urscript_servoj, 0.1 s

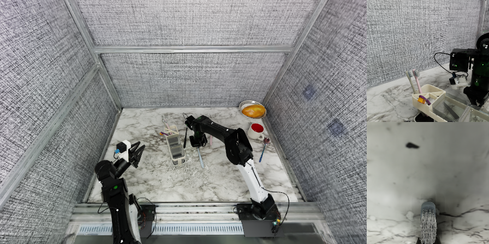R joints 37 138 115 -69 -1 26, 370 -31 13, -2 -1 -100, 17 -98 1, 6. L joints 29 29 13 20 62 -3, 239 266 248, 82 -57 4, -57 -82 -2, 29. Camera -127 57 853, 65 0 -76, -1 -100 -1
servoj([0.6389, 2.4004, 2.0049, -1.1982, -0.0139, 0.4592]) # right
rq_move(239) # right
servoj([0.5098, 0.5032, 0.2307, 0.3461, 1.0903, -0.0468]) # left
rq_move(174) # left

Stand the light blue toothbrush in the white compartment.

servoj([0.6385, 2.3876, 2.0286, -1.2108, -0.0154, 0.4494]) # right
rq_move(255) # right
rq_move(172) # left
